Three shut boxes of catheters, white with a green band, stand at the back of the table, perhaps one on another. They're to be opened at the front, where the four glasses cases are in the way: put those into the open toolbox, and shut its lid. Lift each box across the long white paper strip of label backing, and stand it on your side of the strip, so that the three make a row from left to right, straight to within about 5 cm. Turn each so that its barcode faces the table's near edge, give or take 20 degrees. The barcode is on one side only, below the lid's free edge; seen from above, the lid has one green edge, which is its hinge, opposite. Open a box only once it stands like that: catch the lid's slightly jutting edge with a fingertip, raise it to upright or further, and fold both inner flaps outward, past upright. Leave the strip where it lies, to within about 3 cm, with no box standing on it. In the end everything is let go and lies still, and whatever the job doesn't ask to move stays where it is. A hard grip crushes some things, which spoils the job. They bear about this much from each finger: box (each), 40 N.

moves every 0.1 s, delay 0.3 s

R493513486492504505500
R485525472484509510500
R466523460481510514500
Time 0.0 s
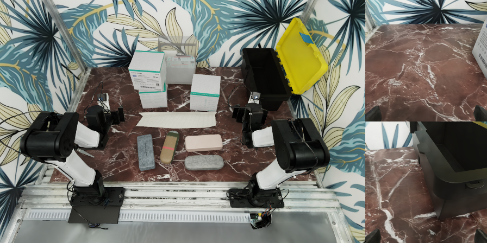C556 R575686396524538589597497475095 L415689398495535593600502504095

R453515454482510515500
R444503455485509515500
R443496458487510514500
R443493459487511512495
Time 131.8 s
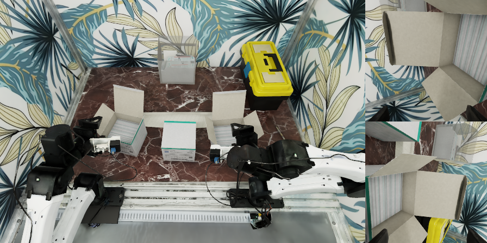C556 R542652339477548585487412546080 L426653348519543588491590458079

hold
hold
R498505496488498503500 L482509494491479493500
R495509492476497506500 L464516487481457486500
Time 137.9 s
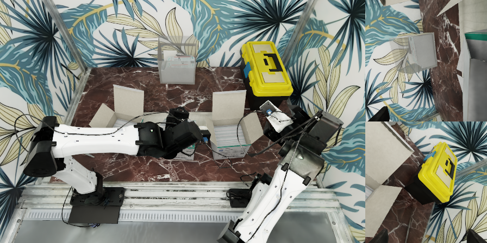C556 R577636349502543590565431531080 L496649361516543589486590459079

L514494545502503496500
L508500536501501497500
L509495520501502496500
L511488510502503495500
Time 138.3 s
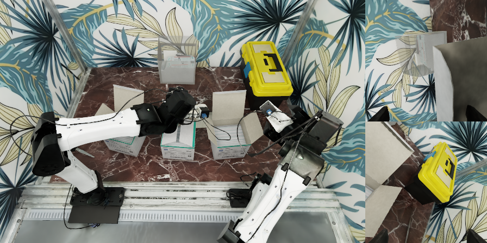C556 R577636349502543590565431531080 L495647378515543589488590459079

L505487482503499494500
L496490458504494494500
L491495437504494494500
L487499426503495494500
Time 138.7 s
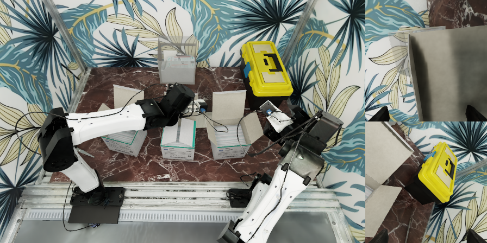C556 R576636349502543590565431531080 L494651384512545589487589457079

L482504429503495494500
L480509432503494494500
L484514435503497494500
L489515437503499494500
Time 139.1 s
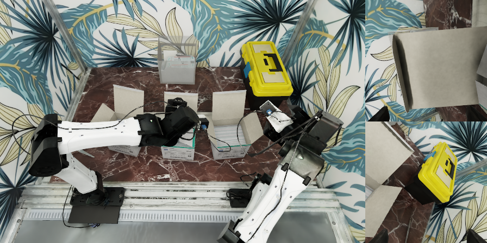C556 R576636349502543590565431531080 L493652362512542590490591459079

L497519455501501493500
L504525473500502494500
L500526490500501499500
L498523498501500502500
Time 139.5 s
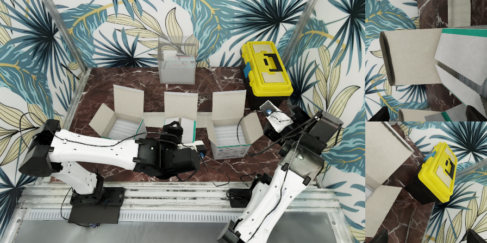C556 R576636349502543590565431531080 L492658340517541590493591460079

L501511499
L503503499
L504498498
L503497498
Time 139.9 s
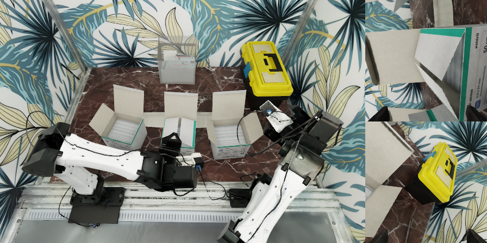C556 R576636349502543590565431531080 L490666338516542589490591459079

L503497498
L503497499
L502498499
L502498499
